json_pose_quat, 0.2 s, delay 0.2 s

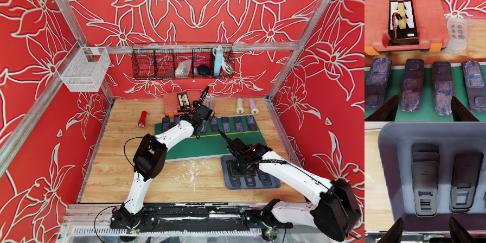R 184 -188 81, 9 -1 -100, 2 -100 1, 62. L 480 2 117, 71 -1 -70, 2 -100 3, 69. Camera -99 63 864, 61 2 -79, 0 -100 -2
{"right": {"position": [0.184, -0.188, 0.081], "rotation": [0.006, 0.999, 0.011, 0.046], "gripper": 0.062}, "left": {"position": [0.480, 0.002, 0.117], "rotation": [0.012, 0.922, 0.015, 0.387], "gripper": 0.069}}

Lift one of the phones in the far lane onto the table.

{"right": {"position": [0.170, -0.185, 0.070], "rotation": [0.004, 1.000, 0.010, -0.002]}, "left": {"position": [0.484, -0.019, 0.101], "rotation": [-0.007, 0.936, 0.014, 0.350]}}
